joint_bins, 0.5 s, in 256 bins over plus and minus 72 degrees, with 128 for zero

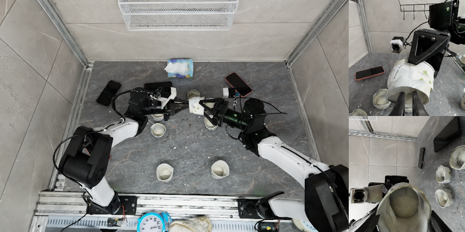R joints 21 87 42 33 -40 78, 355 -55 206, 47 87 -16, -2 -17 -98, 56. L joints -21 107 54 50 65 1, 362 12 208, 9 -100 -2, -100 -9 4, 12. Camera 23 36 842, 42 3 -91, 2 -100 -2

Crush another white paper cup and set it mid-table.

132 130 129 129 132 129 145 125 129 130 127 124 128 29
